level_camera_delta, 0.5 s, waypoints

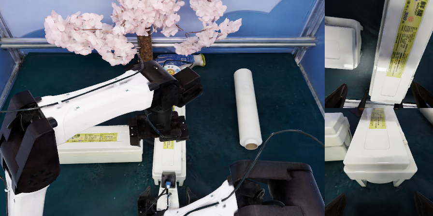R 15 692 271, 4 47 88, 100 -1 -4, 96. L -13 606 378, -3 99 11, 99 1 13, 97. Camera 739, 0 78 63, 100 0 0

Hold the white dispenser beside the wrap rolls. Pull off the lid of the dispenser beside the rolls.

R500500500500500500501 L525504504502514498500
